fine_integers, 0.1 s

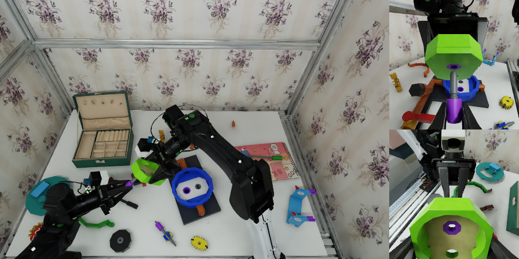R 259 76 228, -41 74 -53, 88 47 -4, 77. L 223 142 192, 46 -88 -4, -88 -47 4, 17. Camera -113 -62 867, 65 -1 -76, 0 -100 2
25880,7587,22751,-11495,-18637,-5896,7701,22270,14191,19194,16054,-9255,15001,1705

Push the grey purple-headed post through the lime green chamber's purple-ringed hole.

25887,7583,22739,-11501,-18644,-5895,3640,22549,13551,19569,16042,-9367,15023,0
